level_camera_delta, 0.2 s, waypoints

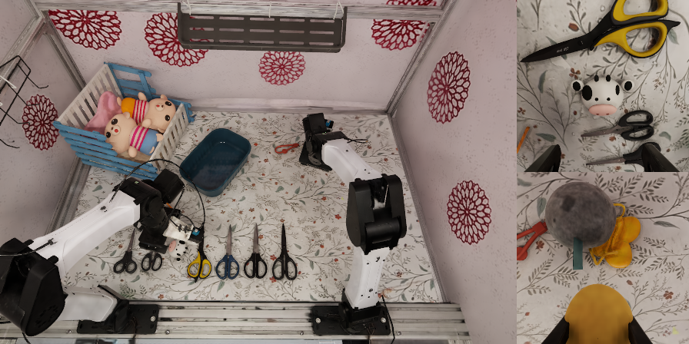R 210 828 570, 16 89 42, 94 -1 -34, 43. L -232 825 305, 2 100 -1, -24 -1 -97, 67. Camera 918, 2 85 53, 100 -2 0

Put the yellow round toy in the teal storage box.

R463492497502482502497 L500500500500499500501
